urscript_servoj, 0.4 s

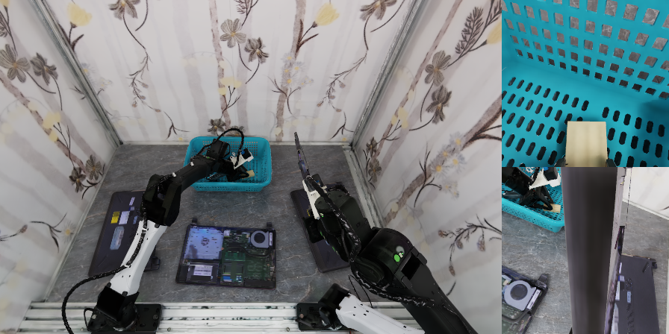R joints 42 43 68 -66 26 5, 196 -227 327, 79 13 -60, 31 -92 22, 9. L joints -23 155 129 -22 35 33, 549 -44 25, 25 -73 -64, -95 -31 -1, 28. Camera -131 -60 885, 64 -1 -77, 0 -100 1
servoj([0.7279, 0.7547, 1.1926, -1.1447, 0.4579, 0.0827]) # right
rq_move(230) # right
servoj([-0.4080, 2.7054, 2.2432, -0.3864, 0.6158, 0.5778]) # left
rq_move(181) # left

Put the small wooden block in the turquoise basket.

rq_move(255) # right
servoj([-0.4086, 2.7141, 2.2453, -0.4049, 0.5990, 0.5758]) # left
rq_move(131) # left
